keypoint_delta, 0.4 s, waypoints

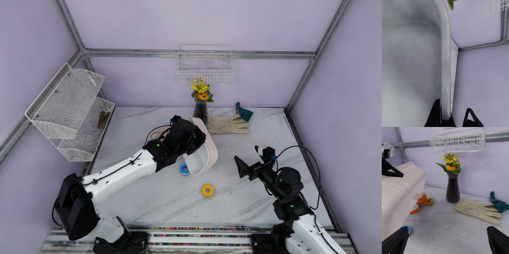R 224 642 407, -49 4 87, 87 4 49, 95. L 49 607 470, 55 49 67, 55 -82 14, 3. Camera 880, 0 76 65, 100 0 0

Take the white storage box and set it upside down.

R466463471459498411405491476 L487460479499427527518425529
